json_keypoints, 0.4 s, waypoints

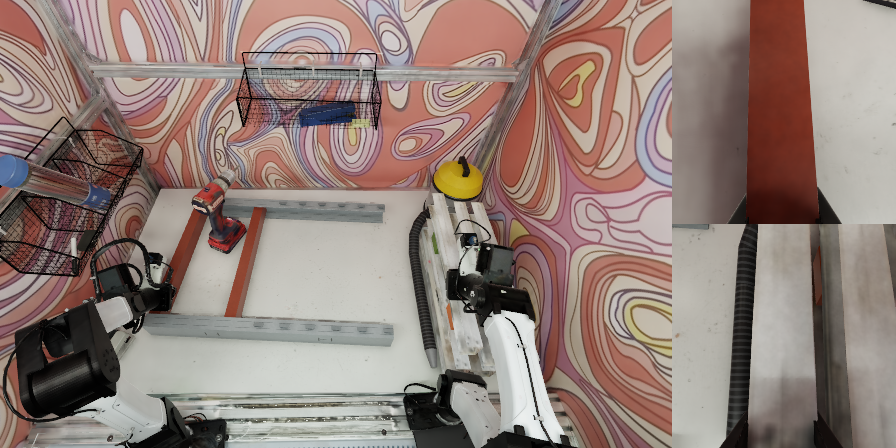R 249 -370 169, 63 -11 -77, -13 -99 3, 35. L 371 393 35, 64 -10 -76, -16 -99 0, 30. Camera -118 -16 872, 63 -8 -77, -12 -99 1
{"right": {"points": [173.0, -357.1, 260.5, 252.7, -342.8, 167.8, 245.5, -397.3, 169.5]}, "left": {"points": [294.4, 405.4, 126.3, 367.6, 368.5, 35.1, 375.4, 417.8, 35.1]}}

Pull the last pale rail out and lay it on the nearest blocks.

{"right": {"points": [171.9, -357.5, 238.7, 244.7, -358.7, 142.8, 242.2, -378.5, 143.2]}, "left": {"points": [306.9, 404.4, 142.9, 390.5, 378.1, 60.3, 394.8, 397.6, 60.9]}}
